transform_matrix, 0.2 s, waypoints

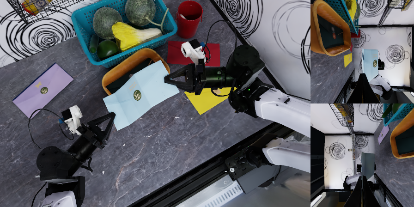R 314 -130 248, 46 89 -5, -3 -4 -100, 3. L 316 57 177, 40 -92 -7, 3 -6 100, 2. Camera 138 11 743, 26 -14 -96, -48 -88 0
right matrix: 0.889 -0.029 0.458 0.314 -0.459 -0.039 0.888 -0.130 -0.008 -0.999 -0.048 0.248; gripper: 0.003
left matrix: 0.918 0.026 0.395 0.316 0.396 -0.065 -0.916 0.057 0.002 0.998 -0.070 0.177; gripper: 0.002

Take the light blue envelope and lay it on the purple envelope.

right matrix: 0.894 -0.034 0.448 0.312 -0.449 -0.033 0.893 -0.129 -0.016 -0.999 -0.045 0.249; gripper: 0.000
left matrix: 0.912 0.027 0.409 0.316 0.410 -0.061 -0.910 0.057 0.001 0.998 -0.067 0.177; gripper: 0.000
